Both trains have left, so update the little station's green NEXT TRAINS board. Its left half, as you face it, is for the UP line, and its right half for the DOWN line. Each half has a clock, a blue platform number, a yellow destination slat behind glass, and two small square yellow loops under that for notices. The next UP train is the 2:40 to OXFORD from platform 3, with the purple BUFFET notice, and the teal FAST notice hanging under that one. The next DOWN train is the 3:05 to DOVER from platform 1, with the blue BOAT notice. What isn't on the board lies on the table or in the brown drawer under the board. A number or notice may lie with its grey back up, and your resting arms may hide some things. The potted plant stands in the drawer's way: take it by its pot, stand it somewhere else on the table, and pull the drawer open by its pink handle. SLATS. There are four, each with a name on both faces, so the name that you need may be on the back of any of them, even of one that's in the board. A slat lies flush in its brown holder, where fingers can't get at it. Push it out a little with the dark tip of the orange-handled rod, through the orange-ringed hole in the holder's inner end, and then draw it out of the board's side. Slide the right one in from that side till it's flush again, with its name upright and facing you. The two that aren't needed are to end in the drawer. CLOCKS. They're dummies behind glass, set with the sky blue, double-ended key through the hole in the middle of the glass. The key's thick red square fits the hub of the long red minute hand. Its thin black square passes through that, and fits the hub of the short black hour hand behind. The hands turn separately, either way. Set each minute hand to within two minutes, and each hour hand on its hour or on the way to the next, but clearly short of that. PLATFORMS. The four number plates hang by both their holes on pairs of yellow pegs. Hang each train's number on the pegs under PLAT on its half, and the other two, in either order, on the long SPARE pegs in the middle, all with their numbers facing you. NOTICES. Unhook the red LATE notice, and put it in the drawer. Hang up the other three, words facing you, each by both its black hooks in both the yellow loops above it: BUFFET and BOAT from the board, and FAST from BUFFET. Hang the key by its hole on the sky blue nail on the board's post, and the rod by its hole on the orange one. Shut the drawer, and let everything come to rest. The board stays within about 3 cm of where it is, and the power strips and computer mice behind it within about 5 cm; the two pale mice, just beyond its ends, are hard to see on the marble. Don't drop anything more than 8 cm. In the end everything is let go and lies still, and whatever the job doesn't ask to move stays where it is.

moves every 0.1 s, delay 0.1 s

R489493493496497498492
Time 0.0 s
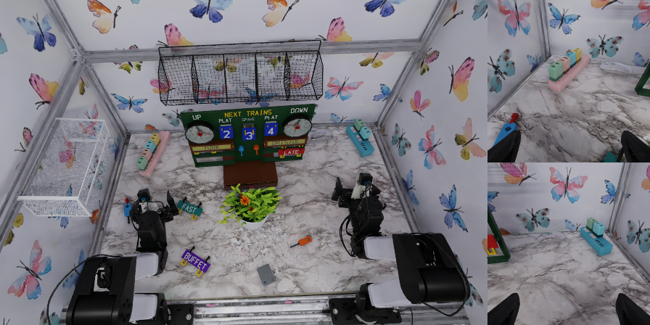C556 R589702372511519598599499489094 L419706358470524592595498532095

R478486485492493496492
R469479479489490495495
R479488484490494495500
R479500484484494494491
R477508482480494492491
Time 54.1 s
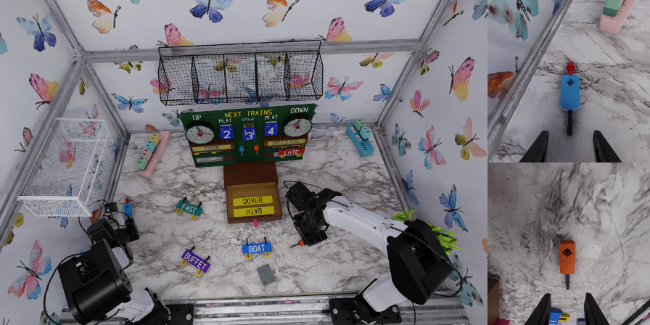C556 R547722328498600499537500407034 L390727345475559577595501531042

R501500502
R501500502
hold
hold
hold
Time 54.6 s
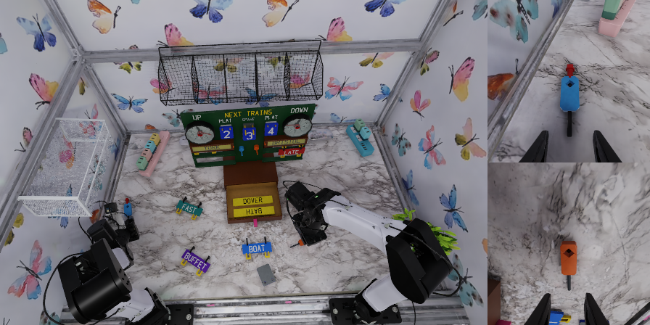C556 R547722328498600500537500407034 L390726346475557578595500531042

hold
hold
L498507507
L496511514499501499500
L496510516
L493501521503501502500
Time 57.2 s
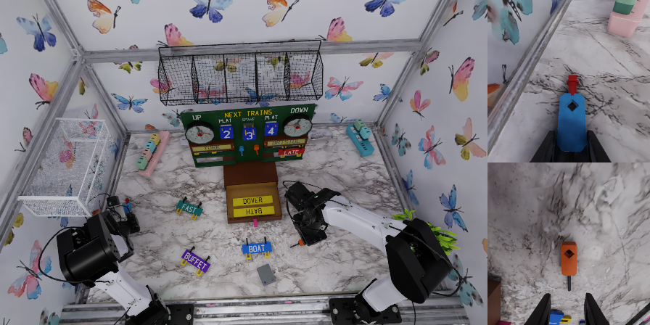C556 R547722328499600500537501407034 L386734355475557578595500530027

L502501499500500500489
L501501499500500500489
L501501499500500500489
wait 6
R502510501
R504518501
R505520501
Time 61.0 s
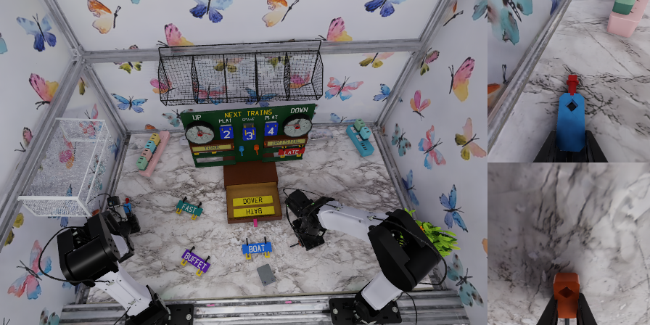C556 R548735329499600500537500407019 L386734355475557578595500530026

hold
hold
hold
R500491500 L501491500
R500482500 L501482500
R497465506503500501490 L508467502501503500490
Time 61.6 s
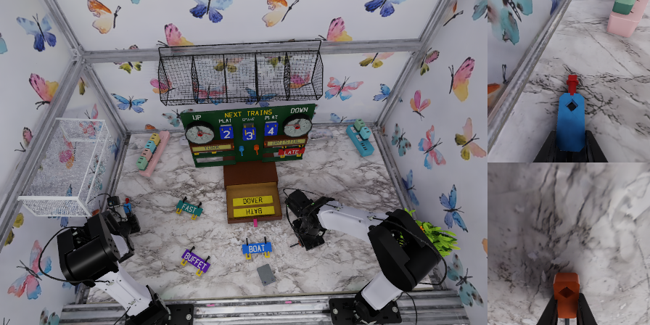C556 R548735329499600500537500407019 L386734355475558578595500530026

R493449514506500502490 L514452506503506501490
R488450525511500503490 L525452513506510502490
R488461530514501502490 L533459518508513502490
R489473531514502501490 L538469520508515502490
R493481523511502500490 L527475517508511502490
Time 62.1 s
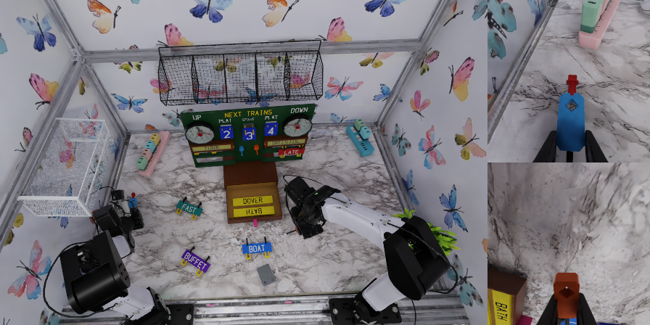C556 R544722336495599510535511407019 L396724356484558580598499521026

R488480528514501502490 L526472517510510502490
R485479533516501503490 L530469518511511503490
R481476539519502503490 L536465520512513503490
R483478534516501503490 L528466518512510503490
R483479534517502503490 L527466517513509502490
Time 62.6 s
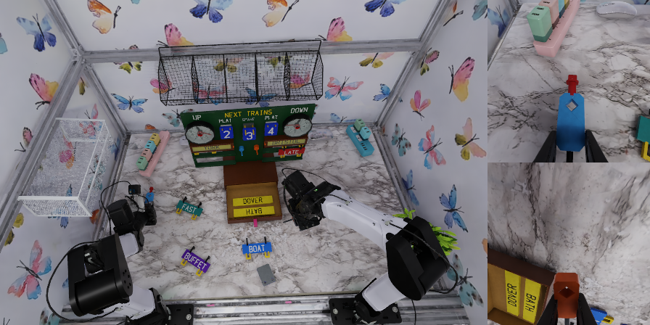C556 R541716345494597523532524408019 L410722361498556583600498504026

R483481534517502503490 L529466518513510501490
R481478538519502503490 L536463520514512501490
R483480533517501503490 L528463519514510501490
R482478534518502504490 L528460520515509501490
R481477535519502504490 L530457522516510501490
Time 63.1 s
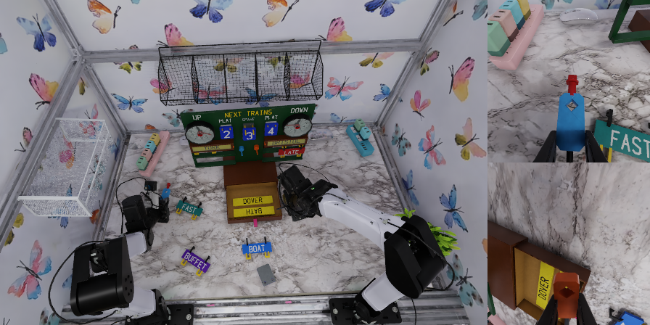C556 R536712354491592538529539413019 L424720364510554583599496490026

R479476539520502504490 L536454525517511500490
R481478533517502504490 L528454524517509500490
R481476534518502504490 L527452525518508500490
R480475534520502505490 L531453524518509499490
R478473537522503505490 L538452525518511499490
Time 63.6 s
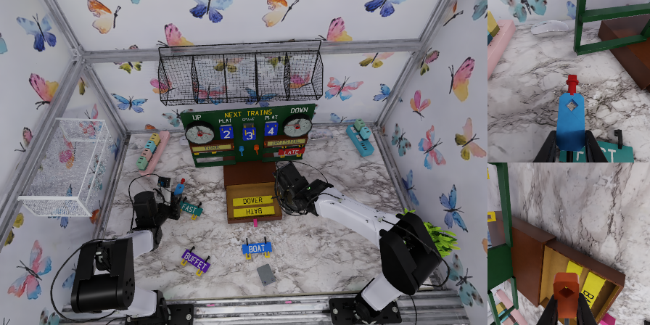C556 R532709362489585552526553419019 L436717367521550584597496478026

R481475531519502505490 L530455523516509499490
R481475531519502505490 L530457523516509498490
R481474532520503505490 L533459522515509497490
R479474534522503505490 L540459523515511497490
R482476528518502504490 L532460521514509497490
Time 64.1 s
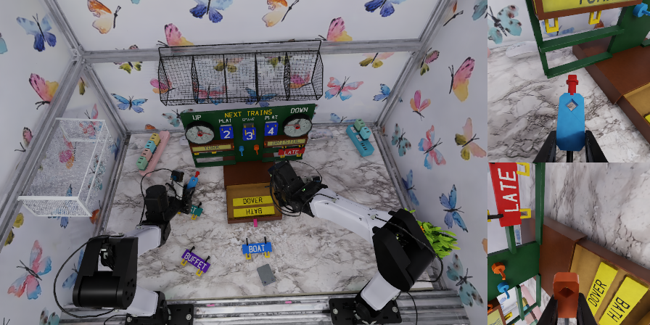C556 R527705370488575565521566428019 L448711371532545584594496466026

R479473531522502505490 L517463518513505498490
R476470536526503505490 L506467515512502498490
R472469540531503506490 L502470513511501498490
R471468540532504506490 L502470513511501498490
R472466538534504507490 L501470513511500498490
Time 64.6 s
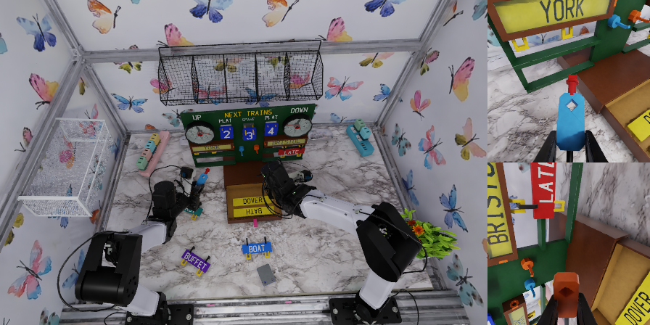C556 R519702381487557581515582444019 L456709373539542582591496458026

R474464535533505508490 L501470513511500498490
R480466526527504507490 L501473512510500499490
R482466521526504507490 L500480508508500499490
R483464519525503507490 L500488504505500500490
R483467518524503506490 L499494501
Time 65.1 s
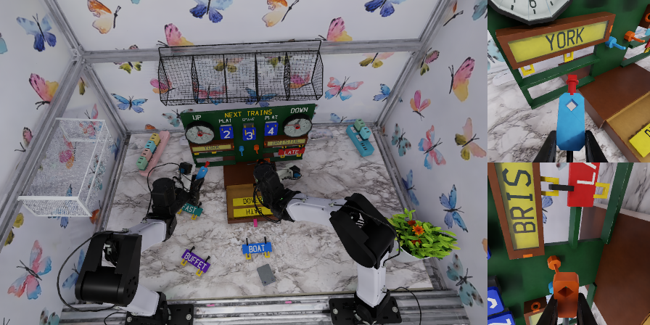C556 R512699390488533594508594468019 L457703376540535585591499458026

R485470514520502505490 L499497500
R486468512519502506490 L499498499
R486468510519502506490 L499498499
R485471509518502506490 L499498499
R486475508517502505490
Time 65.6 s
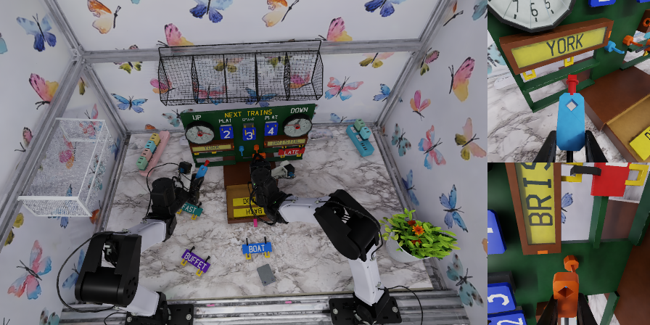C556 R508697394489517598504599484019 L457702377540533585591499458025

R487476507516502505490
R488475506515501504490 L500503499
R491475504513501504490 L500503499
R493477502510500503490 L500503499
R493479501508500503490 L500503499
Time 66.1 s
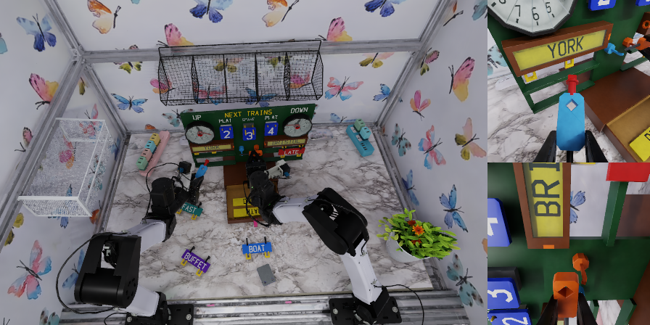C556 R506696396491506599502600494019 L457701377540533586591499458025

R493482500507500503490 L500503499
R493483500506500502490 L500502499
R493485500505499502490 L500502499
R494488500504499501490 L500502499
R497493500503499501490 L500503499
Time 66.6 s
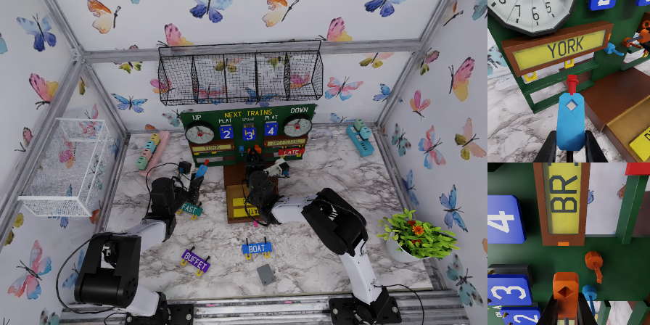C556 R504692396491501600500600499019 L457701377540533586591499458025

R498497500 L500502499
L500502500
hold
hold
hold
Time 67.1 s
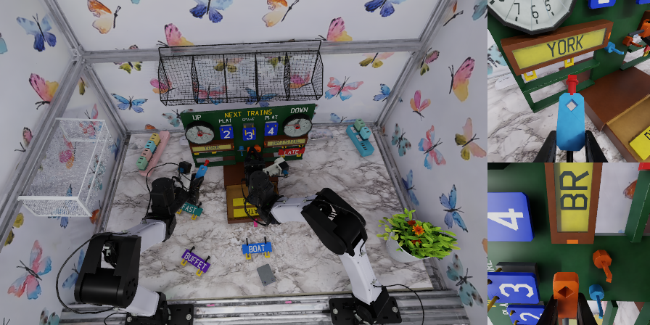C556 R504691396491499600499600501019 L457701377540533585591500458025

R499502508
R499502514499500500490
R499503514
R500506513
R502508513497500498490
R502509514497500498490
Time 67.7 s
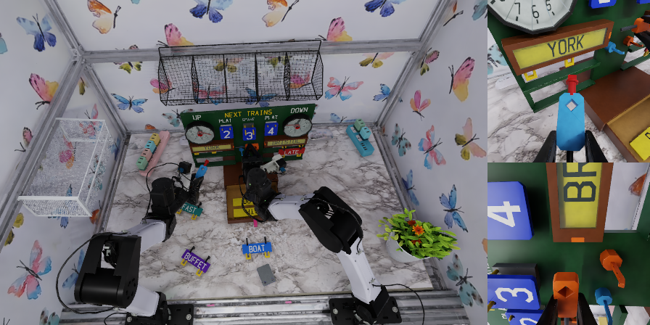C556 R502690399491497600498600502019 L457701377540533586591500458025

R501509513497500498490
R501508510497500498490
R501508507497500498490
R500507506497499498490
R499507505498499499490
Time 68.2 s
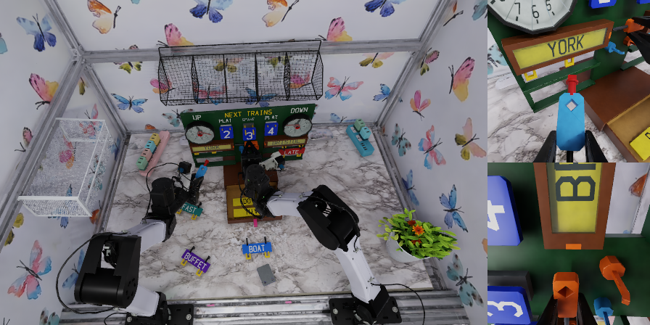C556 R501690403491498600498600502019 L457701377540533586591500458025

R499506504
R499507503
R500505502
R500505502
R501504502
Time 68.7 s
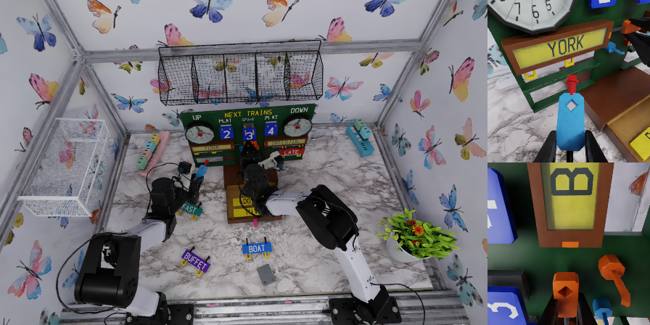C556 R501691403491498600498600502019 L457701377540533586591500458025

R501504502
R501505502
R501504502
R500504502
R500504501
R500503501
R501502501
R502501501
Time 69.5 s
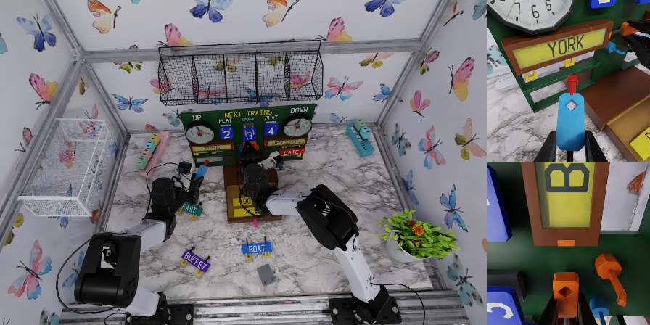C556 R500692403490500600500600500019 L457701377540533586591500458025

hold
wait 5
R499500500
R498500500
hold
hold
